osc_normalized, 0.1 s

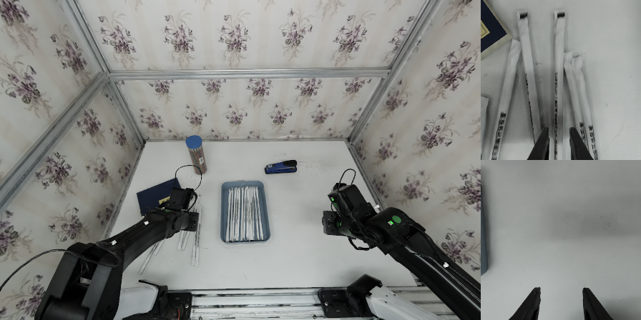R 203 -245 166, 46 -4 -89, -9 -100 0, 40. L 273 245 33, 40 -5 -92, -14 -99 -1, 19. Camera -60 51 789, 65 -1 -76, -2 -100 0

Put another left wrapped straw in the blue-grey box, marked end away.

[0.000, 0.000, 0.000, 0.000, 0.000, 0.000, 0.11, 0.002, -0.003, -0.025, -0.001, -0.005, -0.008, 0.53]
